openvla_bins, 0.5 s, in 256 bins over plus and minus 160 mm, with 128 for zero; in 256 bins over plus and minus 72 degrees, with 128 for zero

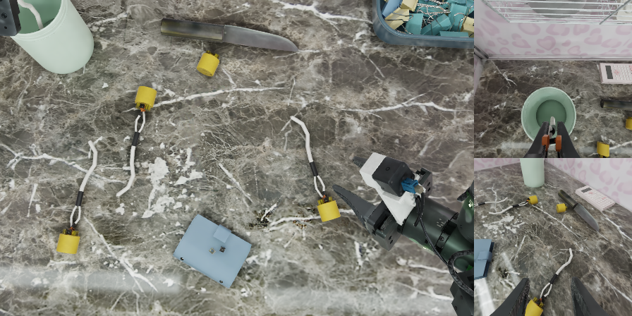R 155 27 623, -70 -46 55, 62 -77 14, 44. L -287 -215 552, 2 -61 79, 100 5 2, 11. Camera 768, 2 -16 -99

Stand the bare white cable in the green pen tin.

128 128 128 128 128 128 120 128 128 136 126 128 128 0
